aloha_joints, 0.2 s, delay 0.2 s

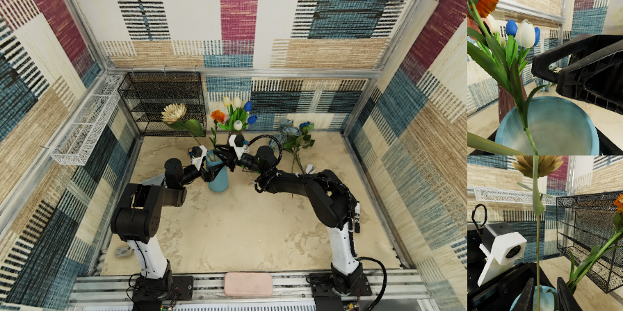R joints 37 121 76 57 -32 4, 419 117 252, 36 92 16, 93 -36 2, 24. L joints -7 104 42 63 48 -1, 422 126 189, 57 -82 0, -82 -57 2, 77. Camera -115 65 884, 62 -1 -78, -2 -100 0
[-0.123, 1.813, 0.737, 1.096, 0.845, -0.011, 0.83, 0.652, 2.111, 1.324, 0.994, -0.553, 0.070, 0.26]

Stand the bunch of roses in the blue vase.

[-0.123, 1.813, 0.737, 1.096, 0.845, -0.011, 0.38, 0.615, 2.024, 1.207, 1.021, -0.586, 0.080, 0.26]
